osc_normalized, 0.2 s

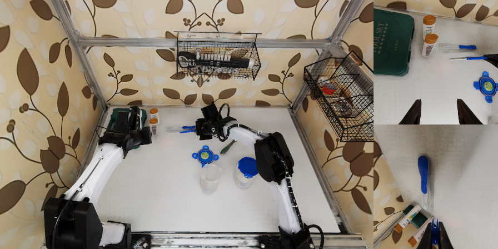R 497 24 79, 47 45 -76, -81 -13 -57, 8. L 369 247 212, 66 -15 -73, -1 -98 20, 48. Camera -134 67 885, 64 1 -77, 1 -100 0

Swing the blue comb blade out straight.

[0.089, 0.038, -0.063, 0.026, 0.091, 0.038, 1.00, -0.060, 0.047, 0.042, 0.129, 0.069, -0.219, -0.15]
